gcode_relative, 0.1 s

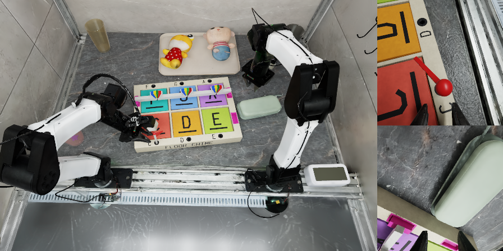R 347 -241 121, -2 -3 -100, -70 -72 4, 33. L 137 151 84, -11 -66 -74, -99 14 2, 23. Camera -197 -1 840, 45 1 -89, 2 -100 1

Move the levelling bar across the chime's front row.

T1 G91 G1 X0.4 Y9.4 Z3.8 A0.6 B-0.7 C6.6 S34.0
T2 G91 G1 X-0.3 Y-1.9 Z23.7 A0.7 B-1.3 C-1.1 S23.7
